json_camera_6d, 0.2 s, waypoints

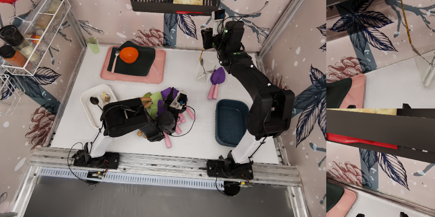R 196 -347 779, -31 -70 64, 95 -26 17, 31. L 65 -79 811, 22 -91 36, 93 30 19, 40. Camera 843, 1 -45 -89
{"right": {"position": [0.196, -0.347, 0.779], "rotation": [-0.041, -0.662, -0.749, 0.951, -0.257, 0.175], "gripper": 0.031}, "left": {"position": [0.065, -0.079, 0.811], "rotation": [0.283, -0.293, -0.914, 0.933, 0.303, 0.192], "gripper": 0.040}}

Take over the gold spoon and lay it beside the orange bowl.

{"right": {"position": [0.185, -0.317, 0.756], "rotation": [0.035, -0.749, -0.661, 0.970, -0.133, 0.202], "gripper": 0.000}, "left": {"position": [0.065, -0.080, 0.811], "rotation": [0.285, -0.302, -0.910, 0.932, 0.309, 0.189], "gripper": 0.040}}
